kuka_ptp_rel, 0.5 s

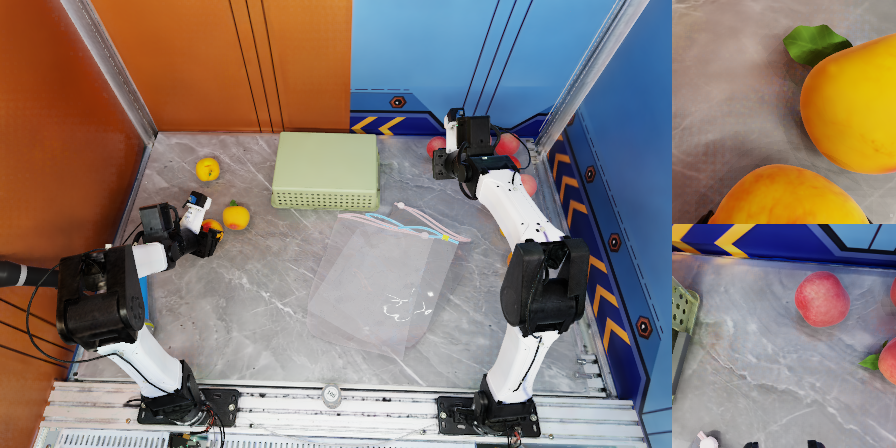R joints 7 113 93 -27 1 0, 533 -240 174, 69 8 -72, 11 -99 0, 22. L joints 14 103 44 8 24 25, 407 338 29, 67 -25 -70, -34 -94 1, 59. Camera -99 -11 933, 51 3 -86, 3 -100 -1

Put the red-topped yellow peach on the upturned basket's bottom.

R: GRIP(22.1)
L: PTP_REL {A1 -2.51, A2 -9.31, A3 11.33, A4 -19.59, A5 -0.71, A6 -2.08}
L: GRIP(54.5)
